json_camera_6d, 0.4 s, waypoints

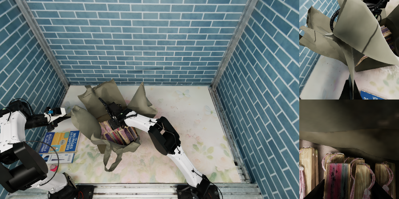R -207 145 989, -33 22 92, 80 -45 40, 67. L -398 84 758, 69 -7 72, 32 92 -22, 4. Camera 880, 1 -64 -77
{"right": {"position": [-0.207, 0.145, 0.989], "rotation": [-0.496, -0.868, 0.030, 0.803, -0.445, 0.397], "gripper": 0.067}, "left": {"position": [-0.398, 0.084, 0.758], "rotation": [0.645, -0.387, -0.659, 0.322, 0.920, -0.224], "gripper": 0.004}}

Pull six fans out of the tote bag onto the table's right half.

{"right": {"position": [-0.212, 0.151, 0.992], "rotation": [-0.498, -0.867, 0.013, 0.801, -0.454, 0.391], "gripper": 0.068}, "left": {"position": [-0.398, 0.083, 0.758], "rotation": [0.643, -0.388, -0.660, 0.324, 0.919, -0.224], "gripper": 0.003}}
